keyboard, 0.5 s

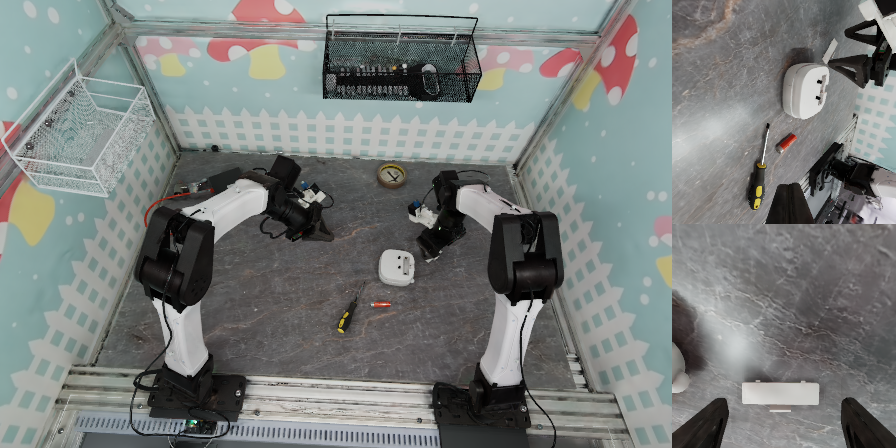R 290 841 504, -1 100 1, 79 0 61, 70. L -2 740 473, 75 66 -10, 65 -75 -6, 2. Camera 875, 2 82 57, 100 -2 0

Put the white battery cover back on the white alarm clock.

R> d1 x1 L> z2
